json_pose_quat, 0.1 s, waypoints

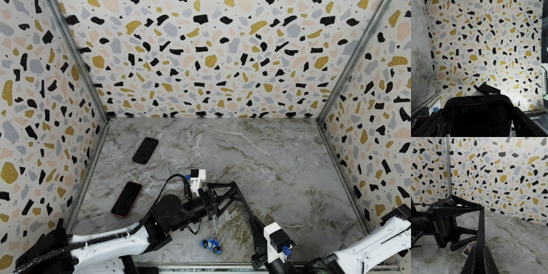R 74 -71 311, 92 40 2, 40 -91 7, 9. L 172 -22 278, 39 -91 11, -8 8 99, 74. Camera -138 62 889, 65 -1 -76, 0 -100 1
{"right": {"position": [0.074, -0.071, 0.311], "rotation": [0.120, -0.681, -0.169, -0.702], "gripper": 0.009}, "left": {"position": [0.172, -0.022, 0.278], "rotation": [0.726, 0.657, 0.123, 0.164], "gripper": 0.074}}

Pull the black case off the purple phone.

{"right": {"position": [0.062, -0.061, 0.307], "rotation": [0.138, -0.677, -0.195, -0.697], "gripper": 0.000}, "left": {"position": [0.174, -0.027, 0.278], "rotation": [0.719, 0.662, 0.127, 0.172], "gripper": 0.065}}
